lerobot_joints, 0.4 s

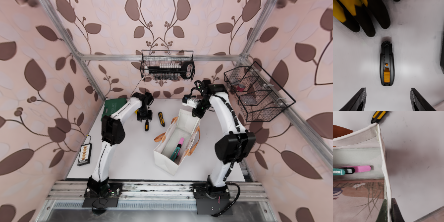R joints 7 108 114 -85 -12 -52, 377 -226 229, 16 23 -96, 86 -51 2, 4. L joints -25 141 134 -83 0 -28, 435 108 77, -1 0 -100, 6 -100 0, 62. Camera -53 -56 798, 63 1 -78, 1 -100 0
{"right_j1.pos": 6.8, "right_j2.pos": 107.5, "right_j3.pos": 114.2, "right_j4.pos": -85.4, "right_j5.pos": -12.1, "right_j6.pos": -51.7, "right_grip.pos": 4, "left_j1.pos": -24.8, "left_j2.pos": 141.3, "left_j3.pos": 134.3, "left_j4.pos": -83.1, "left_j5.pos": 0.1, "left_j6.pos": -28.0, "left_grip.pos": 67}

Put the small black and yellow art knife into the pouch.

{"right_j1.pos": 6.3, "right_j2.pos": 107.9, "right_j3.pos": 113.6, "right_j4.pos": -86.9, "right_j5.pos": -11.7, "right_j6.pos": -53.8, "right_grip.pos": 0, "left_j1.pos": -25.2, "left_j2.pos": 139.8, "left_j3.pos": 128.5, "left_j4.pos": -78.1, "left_j5.pos": 0.3, "left_j6.pos": -28.4, "left_grip.pos": 68}
